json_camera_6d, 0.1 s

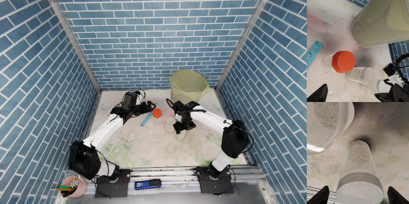R 199 195 849, 4 66 75, 93 -29 21, 82. L -29 40 820, 62 -4 78, 74 -30 -60, 91. Camera 903, -1 -63 -78
{"right": {"position": [0.199, 0.195, 0.849], "rotation": [-0.357, -0.693, 0.626, 0.933, -0.291, 0.211], "gripper": 0.082}, "left": {"position": [-0.029, 0.040, 0.820], "rotation": [-0.259, -0.952, 0.162, 0.737, -0.303, -0.604], "gripper": 0.091}}

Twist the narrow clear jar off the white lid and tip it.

{"right": {"position": [0.198, 0.188, 0.848], "rotation": [-0.367, -0.710, 0.601, 0.930, -0.288, 0.227], "gripper": 0.083}, "left": {"position": [-0.029, 0.040, 0.820], "rotation": [-0.259, -0.952, 0.162, 0.737, -0.303, -0.604], "gripper": 0.092}}
